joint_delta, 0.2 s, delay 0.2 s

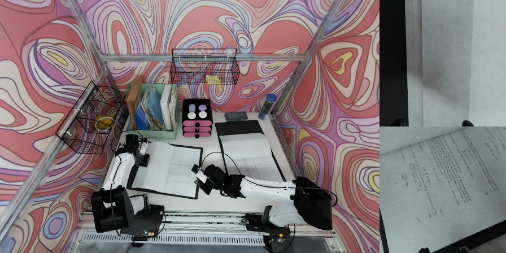R joints 66 82 40 -3 0 1, 154 41 84, 30 65 -70, 91 -42 -1, 19. L joints 15 67 44 -48 2 19, 236 357 87, 32 5 -95, -6 -100 -8, 43. Camera -143 38 891, 63 8 -77, 9 -100 -2

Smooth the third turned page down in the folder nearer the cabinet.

R497460503507496494501 L500487524505495492501
